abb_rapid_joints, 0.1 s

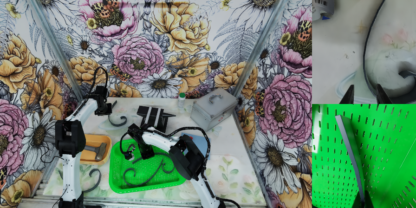R joints 49 126 98 -62 1 -63, 282 6 24, 3 -2 -100, 93 37 2, 4. L joints -3 131 116 -52 -4 -11, 544 286 82, 40 6 -91, 16 -99 0, 31. Camera -117 -58 877, 68 2 -73, 2 -100 -1
T_ROB_R: MoveAbsJ [48.6,126.1,98.4,-62.3,0.8,-63.3], vmax, fine, tool0;
T_ROB_R: g_MoveTo 3.7;
T_ROB_L: MoveAbsJ [-3.2,131.4,116.1,-51.5,-4.5,-11.3], vmax, fine, tool0;
T_ROB_L: g_MoveTo 30.8;

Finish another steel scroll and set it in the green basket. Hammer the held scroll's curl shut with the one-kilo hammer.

T_ROB_R: MoveAbsJ [49.3,125.5,96.8,-61.7,-0.7,-63.1], vmax, fine, tool0;
T_ROB_R: g_MoveTo 0.0;
T_ROB_L: g_MoveTo 30.1;
